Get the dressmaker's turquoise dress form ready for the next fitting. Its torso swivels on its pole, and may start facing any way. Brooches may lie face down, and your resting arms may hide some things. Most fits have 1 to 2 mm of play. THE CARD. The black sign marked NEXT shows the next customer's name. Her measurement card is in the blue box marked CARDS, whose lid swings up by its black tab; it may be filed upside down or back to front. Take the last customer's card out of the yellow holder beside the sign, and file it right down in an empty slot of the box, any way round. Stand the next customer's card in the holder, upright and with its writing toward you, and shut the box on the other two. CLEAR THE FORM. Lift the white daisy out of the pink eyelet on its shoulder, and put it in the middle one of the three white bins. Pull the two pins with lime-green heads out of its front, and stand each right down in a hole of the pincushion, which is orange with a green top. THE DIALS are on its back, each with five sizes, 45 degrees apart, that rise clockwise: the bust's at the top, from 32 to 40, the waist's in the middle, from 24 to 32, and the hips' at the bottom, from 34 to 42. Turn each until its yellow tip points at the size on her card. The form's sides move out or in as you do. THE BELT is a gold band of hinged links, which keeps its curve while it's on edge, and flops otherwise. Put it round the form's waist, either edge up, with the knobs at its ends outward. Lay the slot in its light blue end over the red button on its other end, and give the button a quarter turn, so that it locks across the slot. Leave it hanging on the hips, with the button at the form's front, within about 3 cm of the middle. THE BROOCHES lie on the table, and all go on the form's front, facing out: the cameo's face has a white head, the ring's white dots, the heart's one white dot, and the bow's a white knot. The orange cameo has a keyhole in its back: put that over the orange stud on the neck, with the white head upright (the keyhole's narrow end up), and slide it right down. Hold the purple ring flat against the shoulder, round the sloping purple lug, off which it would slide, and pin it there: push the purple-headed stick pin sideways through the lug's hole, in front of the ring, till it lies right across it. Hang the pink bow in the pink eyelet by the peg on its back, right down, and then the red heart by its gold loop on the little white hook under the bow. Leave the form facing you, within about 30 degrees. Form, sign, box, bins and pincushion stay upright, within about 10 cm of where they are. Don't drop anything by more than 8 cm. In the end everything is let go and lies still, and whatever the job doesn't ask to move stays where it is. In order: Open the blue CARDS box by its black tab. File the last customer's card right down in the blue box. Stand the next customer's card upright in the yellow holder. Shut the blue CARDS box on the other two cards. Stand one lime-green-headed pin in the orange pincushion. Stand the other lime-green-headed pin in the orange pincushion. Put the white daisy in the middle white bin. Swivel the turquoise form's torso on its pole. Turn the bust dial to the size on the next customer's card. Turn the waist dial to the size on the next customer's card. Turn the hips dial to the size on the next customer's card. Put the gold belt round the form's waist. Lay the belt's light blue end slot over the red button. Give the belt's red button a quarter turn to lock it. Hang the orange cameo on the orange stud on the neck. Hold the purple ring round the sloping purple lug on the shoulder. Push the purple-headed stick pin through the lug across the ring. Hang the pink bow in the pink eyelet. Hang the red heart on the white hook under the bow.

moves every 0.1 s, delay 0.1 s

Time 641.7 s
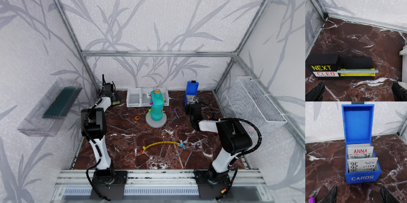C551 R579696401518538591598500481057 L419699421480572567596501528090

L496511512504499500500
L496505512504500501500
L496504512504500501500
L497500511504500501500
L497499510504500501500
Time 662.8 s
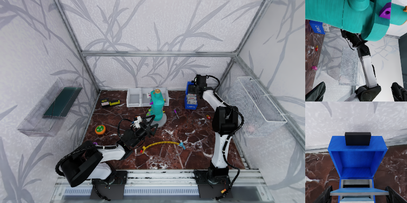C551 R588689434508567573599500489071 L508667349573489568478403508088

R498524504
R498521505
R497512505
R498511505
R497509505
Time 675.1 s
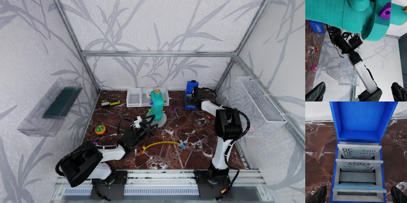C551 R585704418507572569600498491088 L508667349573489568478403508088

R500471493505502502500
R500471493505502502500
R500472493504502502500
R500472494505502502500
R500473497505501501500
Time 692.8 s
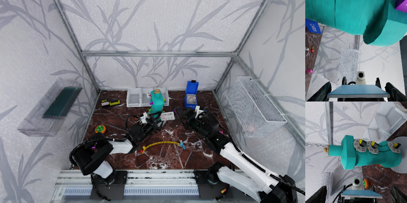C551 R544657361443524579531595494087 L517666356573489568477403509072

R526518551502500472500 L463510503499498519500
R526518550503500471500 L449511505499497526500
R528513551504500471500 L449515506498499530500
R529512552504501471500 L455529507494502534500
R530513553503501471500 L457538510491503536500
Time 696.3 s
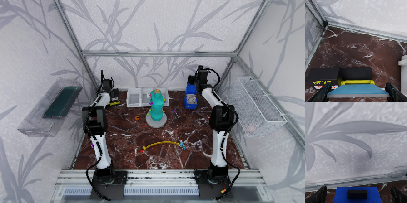C551 R589669453510539592599501489087 L417695428481571567596500527072

hold
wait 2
L503505499
L505510498
L505514498
L505513500
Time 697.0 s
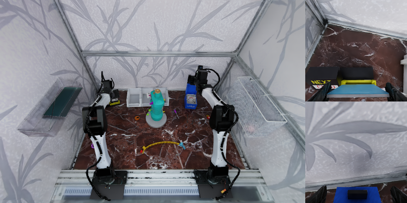C551 R589669453510539592599501489087 L417698426481572566596501527072

L503511502
L503512503
L503513502
L504514501
L504512501
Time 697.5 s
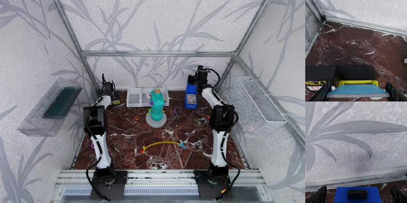C551 R589669453510539592599501489087 L417702427481571568596501527072

L504509501
L504508500
L504508500
L504509500
L504510501
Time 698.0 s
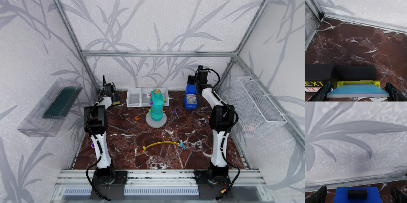C551 R589669453510539592599501489087 L417705427481571568596501527072

L504510501
L503507500
L504507499
L504507499
L504507499
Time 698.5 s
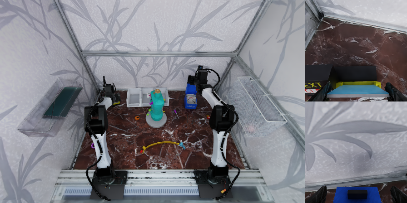C551 R589669453510539592599501489087 L417706427480570568596501527072

L504507499
L504507499
L504507499
L503507499
L502507498
R499509503500500500466 L502507498498500499518
R497517506500500500466 L502507498498501499518
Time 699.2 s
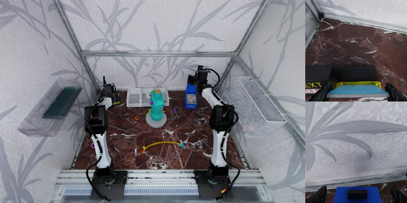C551 R589669453510538592599501489071 L417707427480570568596501527078

R499522508500500500483 L504497492498501499511
R501525508 L506481488
R502516506 L505476491
R501509505 L506464491
R501504506 L505454492505500500500
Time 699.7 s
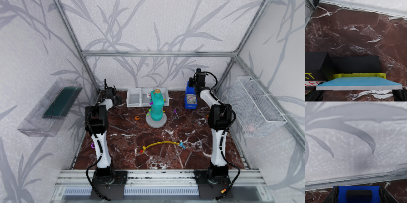C551 R589678455510540591599500489054 L418712424481575564596502527088

R501504506 L505452491505500500500
R500505505 L504457494505500500500
R500502503 L503463493504500500500
R501497502 L503468492503500500500
R501496502 L503469491
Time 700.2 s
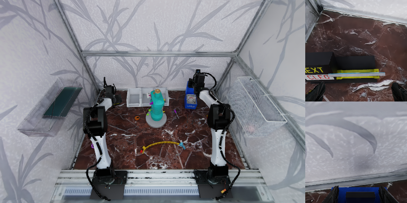C551 R589680456510539591599501489054 L419706421481574565596502526088

R501497502 L503466492504500500500
R501497502 L503464493505500500500
R501497502 L503463493505500500500
R501496501 L503466495504499500500
R501496501 L502469497504499500500
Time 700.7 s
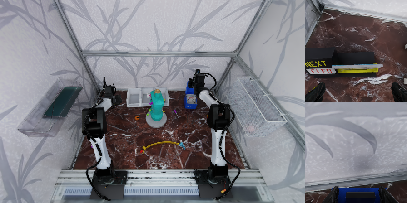C551 R589680456510539592599501489054 L420703419481574565597502526088

R500497501 L502472497504499500500
R500497501 L501472498504499500500
R501498500 L500471499505499500500
L500471499505499500500
L500473500505500500500
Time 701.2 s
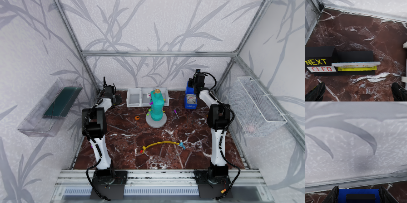C551 R589680456510538592599501489054 L420701418481574565596501526088

L500481500503500500500
L500493500
hold
L500502501
L500501503
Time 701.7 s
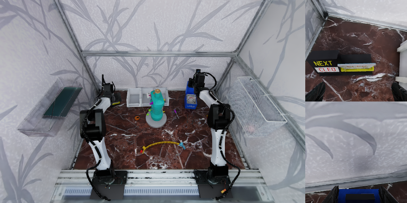C551 R589680456510538592599501489054 L420696418481572567596501527088

L500500503
L500500503
L500502502
L500504501
L500504501
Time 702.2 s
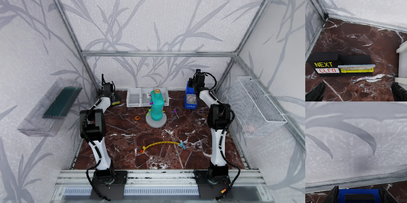C551 R590680456510538592599501489054 L420695419481571567596500527088

L500504501
L500504501
L500505500
L500505500
L500504500
L500502500
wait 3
R499500500500500500495
R499499500500500500495
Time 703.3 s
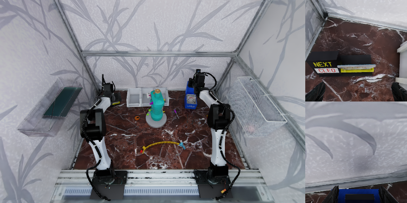C551 R590680456510538592599501489052 L420696419481572567596501527088

R499500500500500500495
R499500500500500500495
R499500500500500500495
R499500500500500500495
R499500500500500500495
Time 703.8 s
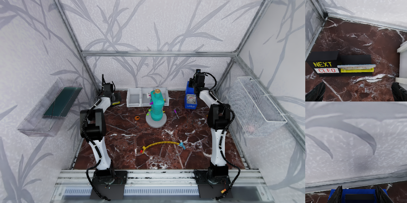C551 R590680456510538592599501489043 L420696419481572567596501527088

R499500500500500500495
R500500500500500500495
R500500500500500500495
R500500500500500500495
R500499500500500500495
